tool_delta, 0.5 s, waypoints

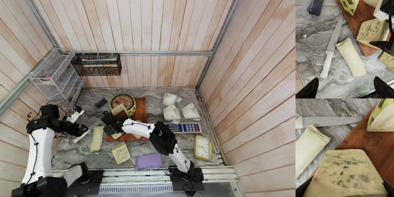R -242 798 401, -39 82 42, 73 -1 69, 87. L -401 672 337, 21 87 45, 91 -1 -41, 94. Camera 890, 0 77 63, 100 0 0

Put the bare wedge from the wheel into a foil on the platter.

R519501471500499500498 L500500500500500500501
